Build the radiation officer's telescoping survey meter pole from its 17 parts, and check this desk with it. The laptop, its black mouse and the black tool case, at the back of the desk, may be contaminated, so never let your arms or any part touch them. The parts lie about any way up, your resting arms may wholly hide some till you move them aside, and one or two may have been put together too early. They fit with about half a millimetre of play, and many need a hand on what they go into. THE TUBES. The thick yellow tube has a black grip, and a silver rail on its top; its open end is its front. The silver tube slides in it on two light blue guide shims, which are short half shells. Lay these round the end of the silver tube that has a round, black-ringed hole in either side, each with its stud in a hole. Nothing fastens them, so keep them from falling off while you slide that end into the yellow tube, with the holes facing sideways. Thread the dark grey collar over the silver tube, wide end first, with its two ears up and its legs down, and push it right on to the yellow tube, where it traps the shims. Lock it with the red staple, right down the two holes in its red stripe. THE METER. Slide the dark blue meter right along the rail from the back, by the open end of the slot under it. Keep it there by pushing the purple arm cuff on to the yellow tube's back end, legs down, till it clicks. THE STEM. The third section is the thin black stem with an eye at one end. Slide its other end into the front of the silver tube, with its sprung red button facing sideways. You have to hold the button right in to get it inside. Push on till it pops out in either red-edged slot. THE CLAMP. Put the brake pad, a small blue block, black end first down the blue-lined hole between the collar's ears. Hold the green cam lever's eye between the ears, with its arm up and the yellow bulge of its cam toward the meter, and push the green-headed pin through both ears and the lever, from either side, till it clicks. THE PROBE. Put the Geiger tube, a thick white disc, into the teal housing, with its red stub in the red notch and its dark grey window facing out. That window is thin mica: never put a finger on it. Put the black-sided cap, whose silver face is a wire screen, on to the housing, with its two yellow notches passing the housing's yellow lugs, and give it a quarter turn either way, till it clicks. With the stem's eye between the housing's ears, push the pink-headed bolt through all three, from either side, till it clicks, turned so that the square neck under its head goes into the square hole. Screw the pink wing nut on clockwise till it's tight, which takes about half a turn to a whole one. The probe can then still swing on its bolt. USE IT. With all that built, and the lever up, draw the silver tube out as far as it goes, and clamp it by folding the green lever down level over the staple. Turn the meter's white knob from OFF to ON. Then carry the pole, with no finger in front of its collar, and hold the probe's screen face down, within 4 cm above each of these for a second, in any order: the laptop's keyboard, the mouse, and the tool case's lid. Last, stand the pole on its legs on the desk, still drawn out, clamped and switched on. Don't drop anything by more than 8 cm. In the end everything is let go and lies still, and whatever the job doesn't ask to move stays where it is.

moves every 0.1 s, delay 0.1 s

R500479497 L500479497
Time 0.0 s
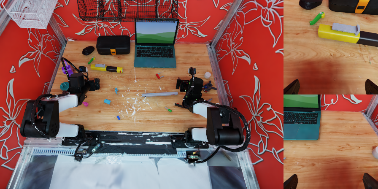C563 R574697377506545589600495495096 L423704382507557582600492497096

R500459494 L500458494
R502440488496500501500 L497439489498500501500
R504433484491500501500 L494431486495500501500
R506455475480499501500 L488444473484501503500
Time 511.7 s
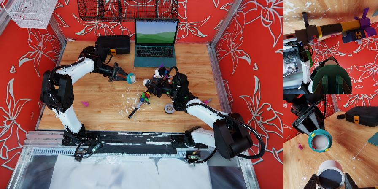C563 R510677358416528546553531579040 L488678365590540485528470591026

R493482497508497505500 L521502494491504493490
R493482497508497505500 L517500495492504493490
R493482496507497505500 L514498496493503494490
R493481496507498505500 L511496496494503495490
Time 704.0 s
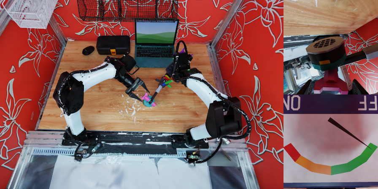C563 R546685383489574566573551454033 L510679335573549453567458561054

L499505499503503498485
L498504499502502498493
L498504500502501499493
L498504500502501499493
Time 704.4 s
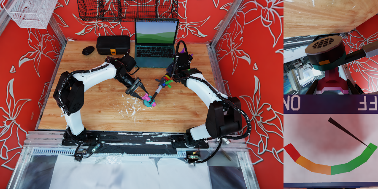C563 R546685383489575566573551454033 L510679335574548453567455559041

L498504500
L498504500
L498503500
R499499501 L498503500
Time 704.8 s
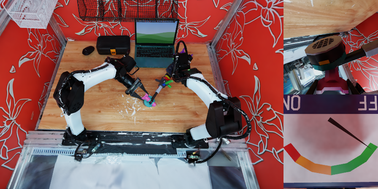C563 R546685382489575566573551454033 L510679335574547452567453558041

L498503500
R499499501 L498503500
R498499501 L498502500
L498502500
L498502500
L498502500
L498502500
L499502500
L499502500
L499502500
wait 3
L499501499503502499490
L499501499507504497490
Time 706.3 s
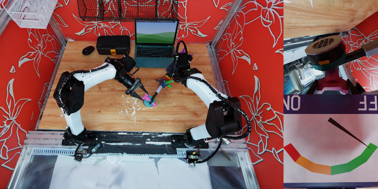C563 R546685382490575566573551454033 L510679335574547452567453557041

L499501499510507494490
L499501499513508493490
L499501499514509492490
L499502498514509492490
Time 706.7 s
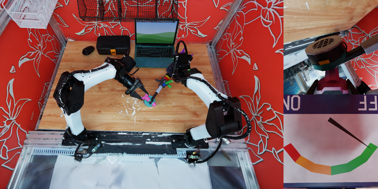C563 R547685382490575566573550454033 L510679335574547452567445550041

L499502498514509492490
L499501498515510491490
L500500497512508492490
L500499497509506494490
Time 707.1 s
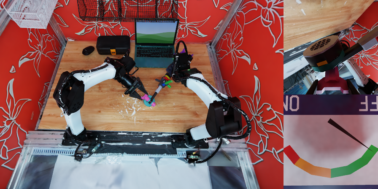C563 R546685382490575566573551454033 L509680335574547453566436540041

L501499497506505495490
L502497497505504496490
L502497497505504496490
L502497497505504496490
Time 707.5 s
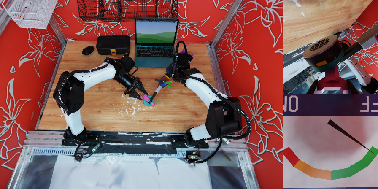C563 R546685383490574566573551454033 L509681335574548453566434537041

L502497497504503496490
L502497498503502497490
L502497498502502498490
L502496498
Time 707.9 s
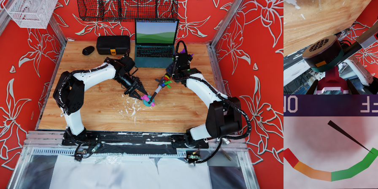C563 R546685383490574566573551454033 L509681336574548453565433534041

L502496498
L502496498
L502495498
L502495498
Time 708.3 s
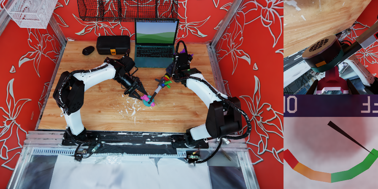C563 R546685383490574566573551454033 L508681336574549454565432533041

L502496497503503496490
L501496497507505494490
L501496497510507492490
L501496496512509490490
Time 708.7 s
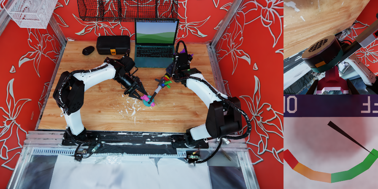C563 R546685383489574566573551454033 L508681336574549454565430530041

L500497496514510489490
L500497495515511488490
L501497495512509490490
L501495496510507491490
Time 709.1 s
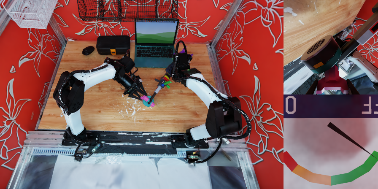C563 R546685382489574566573551455033 L508682335574549453563425520041

R502499501 L502494497508506492490
R502500501 L502493497507505492490
R502500501 L503493497506505493490
R502499501 L503492497505504493490
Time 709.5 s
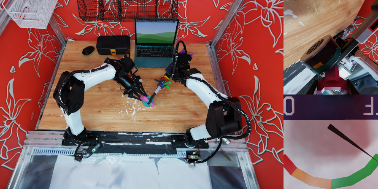C563 R545685382488575566573551455033 L508683335573550453563424516041

R503499501 L503492497505504493490
R502499501 L503492498504503494490
R503499501 L503492498503503494490
R503500501 L504492499502502495490
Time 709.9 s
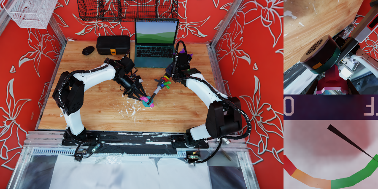C563 R545685382488575566573551455033 L507683335573550453561422513041

R502500501 L504492499501502495490
R502500500 L504493499500501496490
R502500500 L504493499500501496490
R502500500 L504493500496498499490
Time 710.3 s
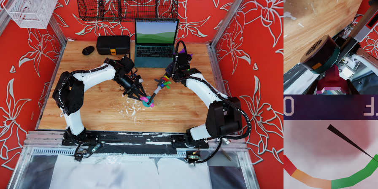C563 R545685382488574566573551455033 L507683335573550453561421511041

R502500500 L504493500492495501490
L504493501487492504490
L505494502483489506490
L504495503479487509490
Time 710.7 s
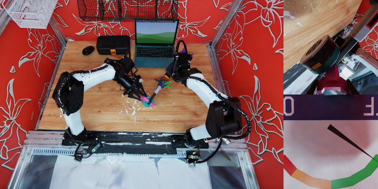C563 R546685383488574566573551455033 L508682334573550453561422512041

L503496504476485511490
L503498505475485511490
L502498506476485511490
L502498506479486509490
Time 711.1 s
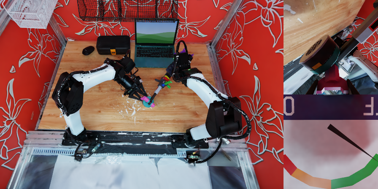C563 R546685382488575565573551454033 L508681334573550454564426521041

L502498506481488508490
L502498506483489506490
L502499506485490506490
L502499506485491505490
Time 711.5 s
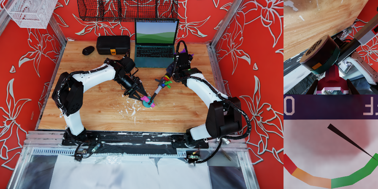C563 R546685382489575565573551454033 L508681334573550454565429527041

L501499506486491505490
L501499506486492505490
L501500506488492505490
L501500506489493504490
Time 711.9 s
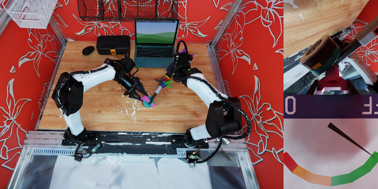C563 R547685382489575566573551454033 L509681334574549453565430531041

L501501505491494504490
L501502505493495504490
L501503504495496503490
L501503504497498502490
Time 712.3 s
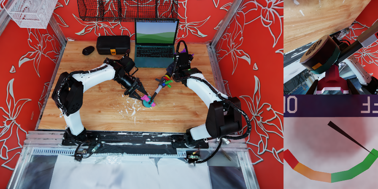C563 R547685383490574566572551454033 L509680335575547453565434538041

R499501499 L500503503
R498502499 L500503503
R497502498 L499503502
R497502498 L499503501
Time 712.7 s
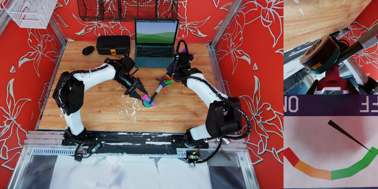C563 R547684383491574567572551454033 L509680335575546453565435541041

R497502497 L499503501
R497502498 L499503501
R497502498 L499503501
R497502498 L499503501
R497502498 L499503501
R498502498 L499503501
R498502498 L499503501
R499502498 L499503501
R499502498 L499501501
R499502498 L500500500500500500490
R499502498 L500500500500500500520
R499502498 L500501501500500500520
R500502498 L500501500500500500514
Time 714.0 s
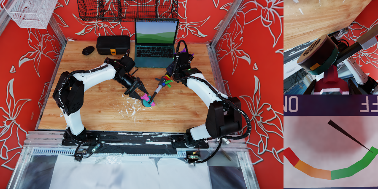C563 R546684383489574567571553454033 L510679335576545453564434540052

R504502499499500496490 L497504498
R504502499499500496490 L496506497498500503500
R504502499499500496490 L496506497498500503500
R504502499499500496490 L490502502498499503500
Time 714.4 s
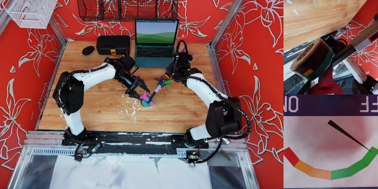C563 R546684383488574566571554454033 L510678336577544453563433539059

R504502499499500496490 L484499505497499503500
R504502499499500497490 L481495506497499503500
R503501499 L484495507498499502500
L485495504498499502500
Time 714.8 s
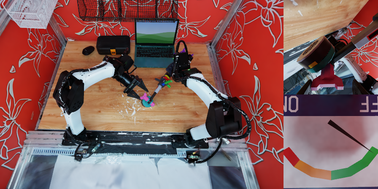C563 R546685383489574566572552453033 L508678338576545453563434540059

L487496501497500502500
L487496502497500502500
L488495504497499502500
R500499502 L488495503497499502500
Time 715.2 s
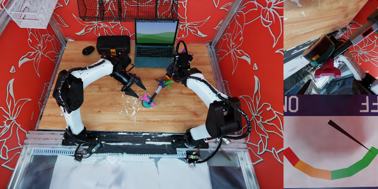C563 R547685382490575565572551453033 L505677339576545453564434540059

R500499502 L488495502497499502500
R500498502 L488496502497499502500
R500498502 L490497501497500502500
R500497502 L493498500497500502500
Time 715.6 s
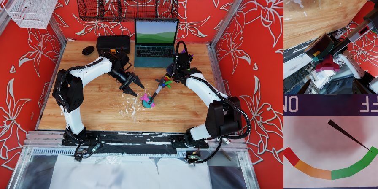C563 R547685382490575565572550453033 L503675340576545453564434540059

R500497502 L495499499497500502500
R500498501 L495500498497499502500
L495499499497499502500
L496499499497499502500
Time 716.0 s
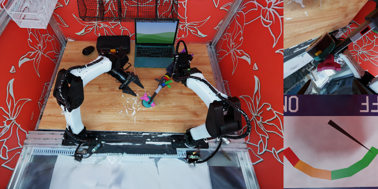C563 R546685383490575566572551453033 L502675340576545453564435540059

L496499499497499501500
L498499500
hold
hold
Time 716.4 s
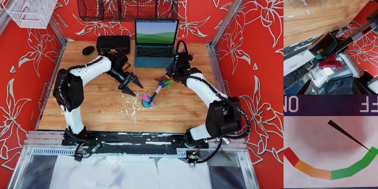C563 R546685383490575566572551453033 L501675340575545452565436542059

hold
hold
R490499498498494496490 L485501504507500505500
R480499495495487492490 L470501508513500509500
R482499496495488492490 L472501507513500509500
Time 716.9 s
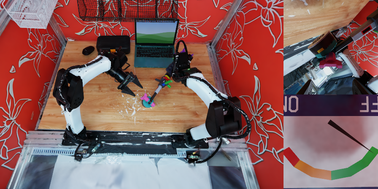C563 R546685383490575565574550454033 L500675341575546453565437542059

R477500493493485490490 L465499506517500512500
R477503489491483488490 L461497504521502514500
R484506489491487489490 L467496502518502512500
R482507487490485487490 L462498504519501513500
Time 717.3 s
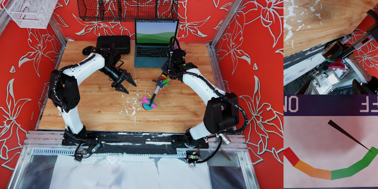C563 R539682383486578561583542464033 L490676345572557460570437535059

R482508485489484485490 L458502505520502515500
R487508487491487487490 L465503503517502513500
R485508485492485486490 L460503503518502515500
R485509483491483484490 L457505503519502517500
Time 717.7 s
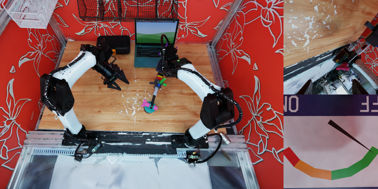C563 R532682382486583554591532475033 L481675349567569471575438525059

R491508485492487486490 L464506501515501515500
R488508485492485485490 L460505503517501516500
R488508483492484483490 L456505505519501517500
R493509485493487485490 L463505504515501514500
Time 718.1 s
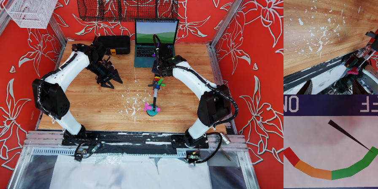C563 R526682380486586549597522489033 L471675351559579482581443516059

R489510483493485485490 L459504506518501515500
R489511481493482484490 L457504508520502517500
R494510484494486485490 L464505506516501515500
R490510483495483487490 L461502510519501515500
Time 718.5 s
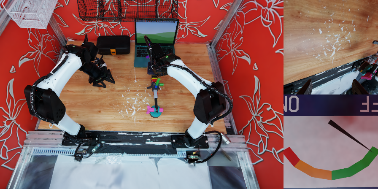C563 R520682379487588546599512504033 L460676353550586493586450509059

R488510481495480488490 L457502513521501516500
R493509483495484489490 L464503511518501514500
R489510482496481491490 L461501513520501516500
R485510480496479493490 L458501514522501517500
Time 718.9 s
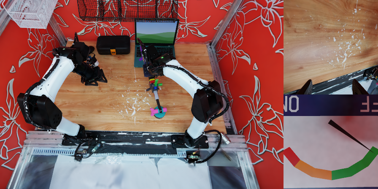C563 R515682377486589544598505521033 L450676356542591506591458503059

R489510482495483494490 L464502512519501515500
R485511481495480496490 L460499514521500516500
R482512481496477496490 L458498517522501517500
R486512484496481497490 L463499516519500515500
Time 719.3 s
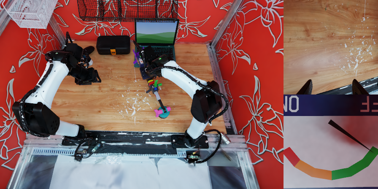C563 R511682375481589541593503538033 L440676358533593518594467497059

R483513482496479497490 L475498513514500512500
R481515480496476497490 L487498510510501508500
R479517478496473496490 L491499508508501506500
R477518475496470497490 L492500506507500506500
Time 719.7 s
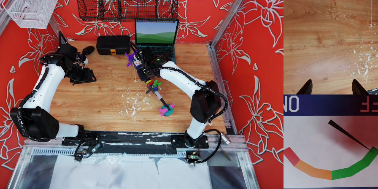C563 R505683373474589538584501555033 L434676360527592527596473493059

R478519474496469497490 L492499506506499505500
R479519473496469497490 L494498505505499504500
R480520473496469497490 L496497504504499503500
R481521471495469497490 L498499502
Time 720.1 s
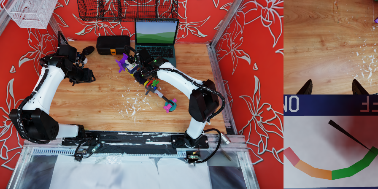C563 R498684371466589531566499575033 L432676362524592531597477492059

R482521470494468498490
R482520469494468498490
R483519468494467499490
R483517468494467499490
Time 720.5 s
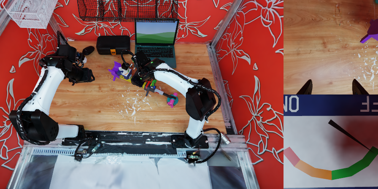C563 R493689367461590521543497590033 L431676362522592533597479492059

R483515467494467500490
R484514466494467500490
R487515463493467500490
R490516460492466500490
